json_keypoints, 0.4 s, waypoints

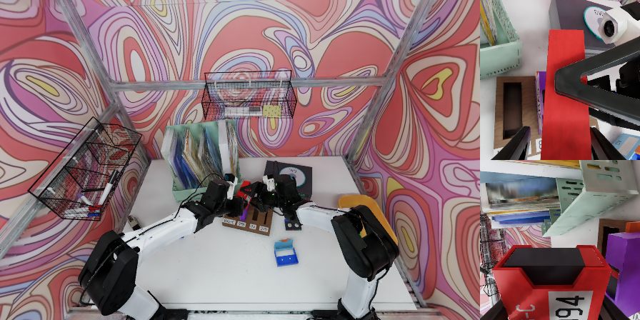R 396 5 144, 39 86 -33, -11 -32 -94, 66. L 359 34 148, 57 -50 -66, -37 -87 33, 55. Camera -89 3 843, 70 3 -71, 1 -100 -3
{"right": {"points": [349.9, -98.5, 184.4, 401.0, 18.2, 184.8, 391.8, -9.0, 104.0]}, "left": {"points": [291.3, 93.9, 227.4, 345.2, 1.9, 160.7, 373.1, 67.0, 135.8]}}

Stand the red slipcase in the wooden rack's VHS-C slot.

{"right": {"points": [349.8, -98.5, 184.3, 398.8, 11.6, 165.3, 394.0, -2.4, 123.4]}, "left": {"points": [291.8, 93.2, 227.7, 345.6, 2.5, 160.3, 372.6, 64.2, 136.5]}}
